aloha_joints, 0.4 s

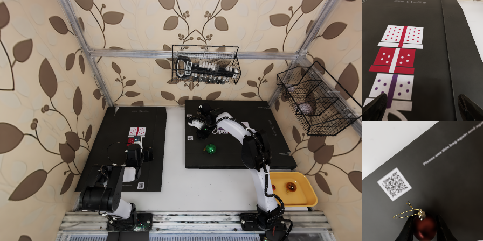R joints 28 132 114 -58 -7 -25, 438 -47 67, 16 24 -96, 81 -58 -1, 27. L joints -3 88 20 31 -4 -4, 355 295 45, 82 2 -58, 4 -100 2, 93. Camera -123 79 885, 64 -1 -77, -1 -100 1
[-0.057, 1.528, 0.353, 0.547, -0.066, -0.072, 1.00, 0.484, 2.310, 1.985, -1.007, -0.128, -0.443, 0.30]

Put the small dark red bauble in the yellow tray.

[-0.057, 1.528, 0.353, 0.547, -0.066, -0.072, 1.00, 0.485, 2.317, 2.008, -1.027, -0.130, -0.451, 0.23]
